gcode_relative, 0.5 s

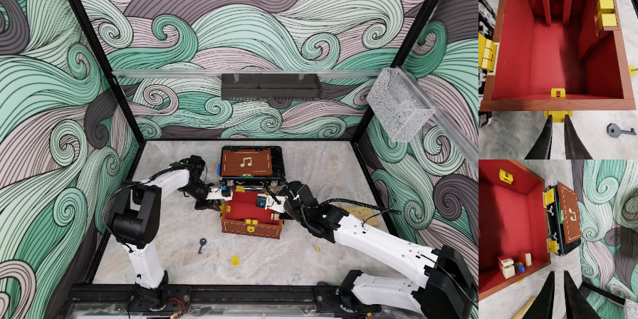R 289 -95 180, 75 27 -60, 65 -14 75, 15. L 305 128 72, -8 -56 -83, -99 13 0, 17. Camera -139 40 871, 65 1 -76, 0 -100 0

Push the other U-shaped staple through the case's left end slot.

T1 G91 G1 X0.0 Y0.0 Z0.0 A0.0 B0.0 C0.0 S15.5
T2 G91 G1 X0.3 Y3.3 Z-1.4 A-0.8 B0.1 C0.7 S29.2
